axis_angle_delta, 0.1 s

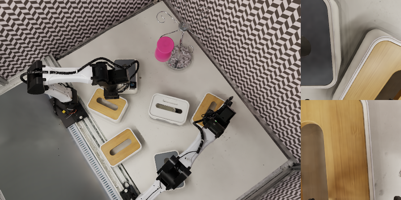R 544 -178 84, 41 15 -90, 37 -93 1, 68. L 215 200 123, 11 -6 -99, -55 -84 -1, 68. Camera 139 -219 1380, 15 22 -96, 83 -56 0

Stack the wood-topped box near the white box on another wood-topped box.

right position: 1.2 0.6 2.2; rotation: 0.32 -0.83 0.45 6.1; gripper: 6.9
left position: 0.0 0.0 0.0; rotation: -0.58 0.12 0.81 0.1; gripper: 6.8
